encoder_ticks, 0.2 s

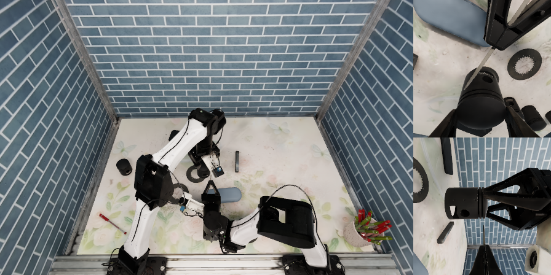R joints 77 120 49 73 77 -93, 256 44 147, 100 -1 0, 0 2 100, 2. L joints -35 126 126 -92 0 116, 339 70 160, -2 2 -100, -49 87 3, 56. Camera -130 62 889, 64 0 -77, -1 -100 0
2919,3410,2603,2874,2922,990,2,1649,3482,3487,1001,2044,3366,56

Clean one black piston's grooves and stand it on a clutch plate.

2919,3410,2604,2874,2922,990,0,1648,3478,3486,1005,2044,3360,15
